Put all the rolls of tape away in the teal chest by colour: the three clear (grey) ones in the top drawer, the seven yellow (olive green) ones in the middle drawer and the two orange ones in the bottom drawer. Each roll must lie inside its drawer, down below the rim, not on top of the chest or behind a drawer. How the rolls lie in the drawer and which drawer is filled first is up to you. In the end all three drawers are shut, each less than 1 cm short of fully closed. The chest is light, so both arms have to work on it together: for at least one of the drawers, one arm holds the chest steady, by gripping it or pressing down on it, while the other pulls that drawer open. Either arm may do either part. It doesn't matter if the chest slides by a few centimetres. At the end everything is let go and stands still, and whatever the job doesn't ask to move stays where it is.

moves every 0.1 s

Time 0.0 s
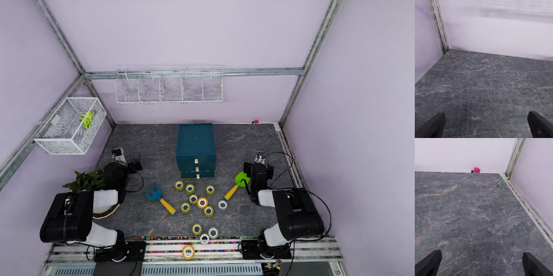C551 R564709375526536590596487477093 L395691378486530594599494516092

R497500499499498498492
R495500498498496496492
R489500495496491491495
R484499493494487486500
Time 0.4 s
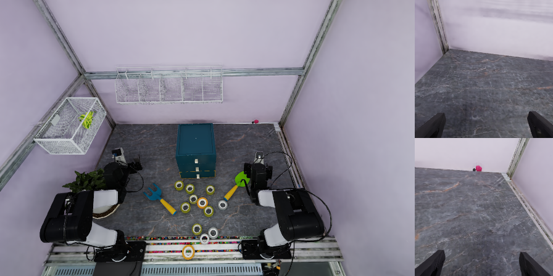C551 R563709374524537590597482481085 L395691378486530594599494516092

R479498491493483483500
R477498491492482481500
R477500490491481480500
R477502489489481479500
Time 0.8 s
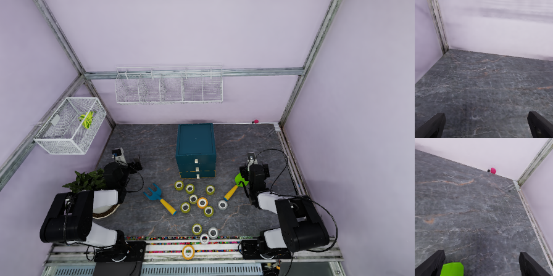C551 R558708371515539591594466499085 L395691378486530594599494516092

R478503487489481479500
R478502487489481479500
R478501488489480480500
R478500489489480480500
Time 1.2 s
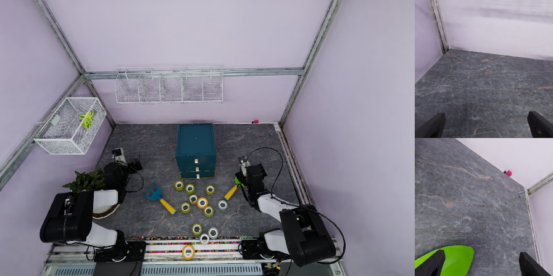C551 R553708366506546588584450520085 L395691378486530594599494516092

R477498490490480481500
R476496491491479481500
R477495491491479481500
R477496491491479481500
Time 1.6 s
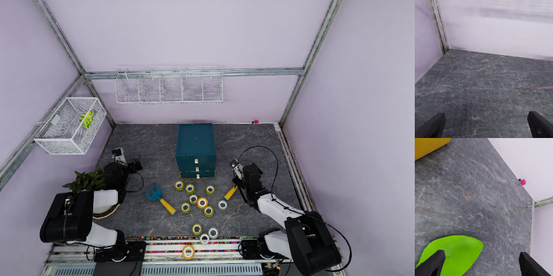C551 R547708363499554584568439541085 L395691378486530594599494516092

R477496491491479481500
R477496490491479482500
R478496490491479482500
R479496490491479482500
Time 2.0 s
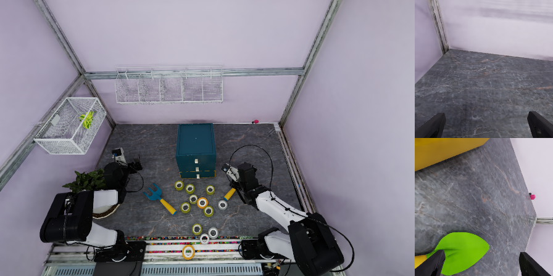C551 R543707361493562578549434556085 L395691378486530594599494516092

R478497490491478482500
R478498489491478482500
R479500489490478482500
R480503489490478482500
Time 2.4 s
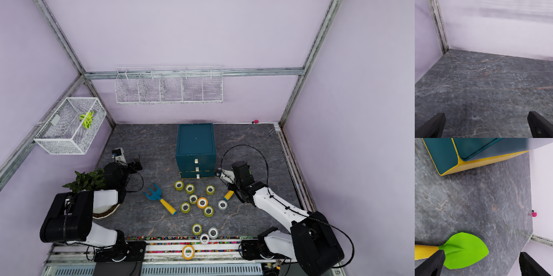C551 R537705358488569572525432569085 L395691378486530594599494516092

R480504489489478482500
R480504488489478482500
R480503487489478483500
R481503487490478483500
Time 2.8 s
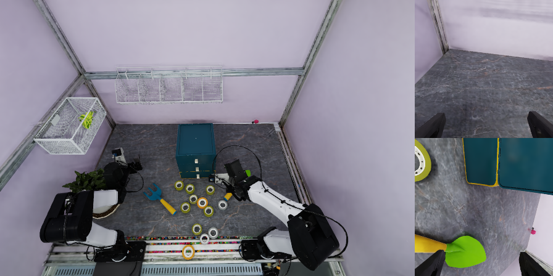C551 R531705357486577562499437578085 L395691378486530594599494516092

R483505486489477483500
R483505486489477483500
R484505485489477484500
R483505485489477484500
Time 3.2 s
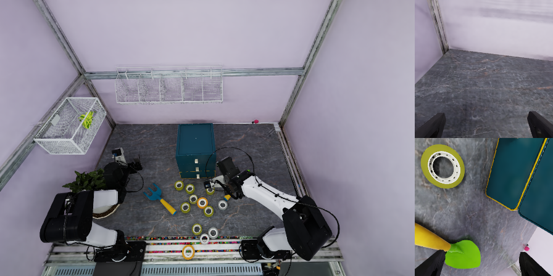C551 R525706354487585551470448580085 L395691378486530594599494516092

R484506484489476484500
R484506485489476484500
R485506485489476484500
R486506485489476484500
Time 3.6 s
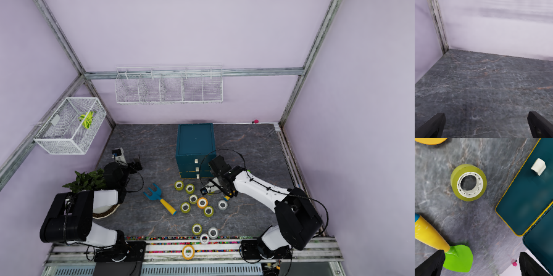C551 R520707353489590542449459576085 L395691378486530594599494516092

R486506485489475484500
R486506485489475484500
R486507486489475484500
R486507486490474485500
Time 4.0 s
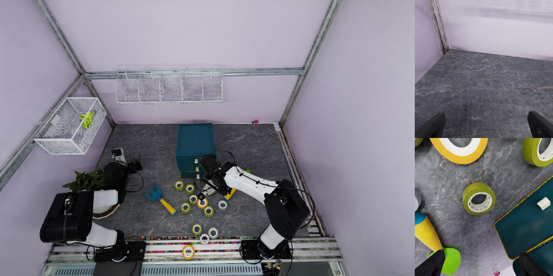C551 R513708352494595532426475562085 L395691378486530594599494516092

R487508486490474485500
R489507486490475486500
R493505489492481488500
R495504489493483489500
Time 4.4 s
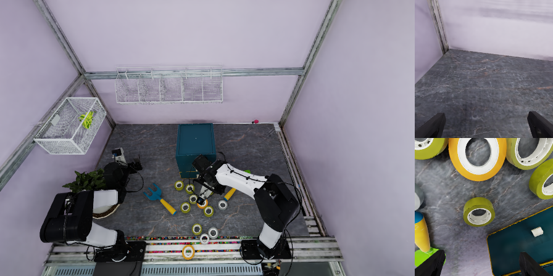C551 R508709351498596526413485548085 L395691378486530594599494516092

R496504489493485490500
R496504489493485490500
R497504490494486491500
R497504490494486491500
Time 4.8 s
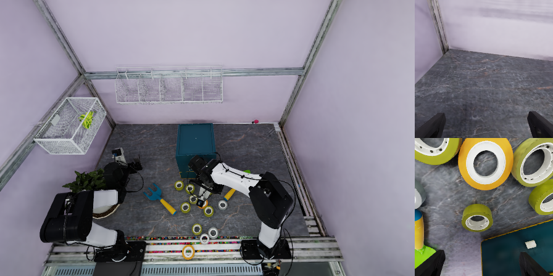C551 R504710350500597523407492535085 L395691378486530594599494516092

R497504490494486490500
R498503491495489492500
R502502492495492493500
R505501493496495495500
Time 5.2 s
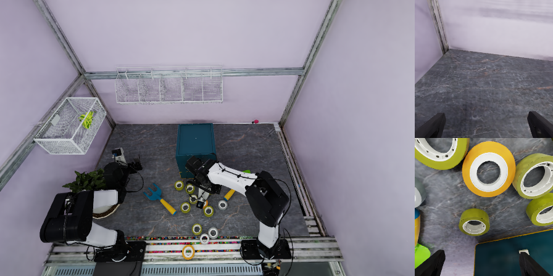C551 R502711350502598521404496528085 L395691378486530594599494516092

R505501494496497495500
R505501494497498496500
R505501494497498496500
R504501495497498496500
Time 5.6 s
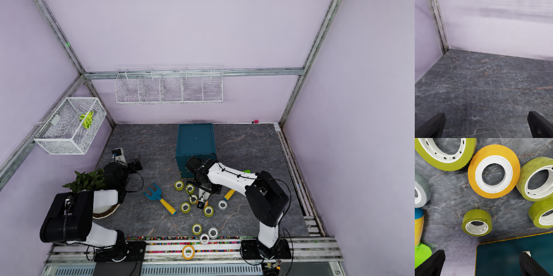C551 R503711349504598520403499526085 L395691378486530594599494516092

R502501496498499497500
R501501498
R501501498
hold
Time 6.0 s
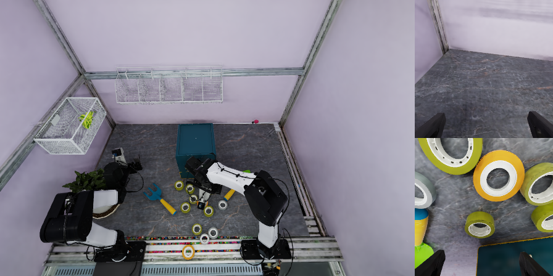C551 R503711348506598518403501525085 L395692378486530594599494516092

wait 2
R502508500
R503515501
R504521501
R504523502
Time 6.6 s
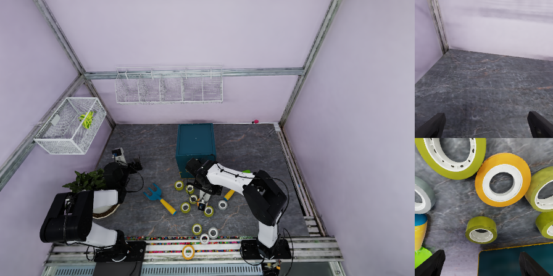C551 R504714348506598517403502525085 L395692378486530594599494516092

R503521504
R501516505
R501514505
R502513505
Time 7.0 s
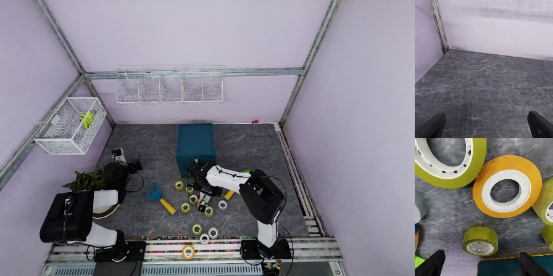C551 R503718348506598518403501524085 L395692378486530594599494516092

R503514504
R503514504
R503513504
R503510504
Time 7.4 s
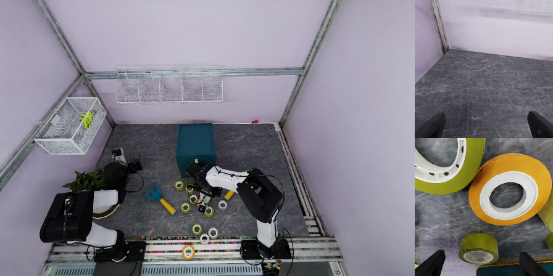C551 R503721349506598518403501524085 L395692378486530594599494516092

R504507503
R504505502
R504505501
R504505501
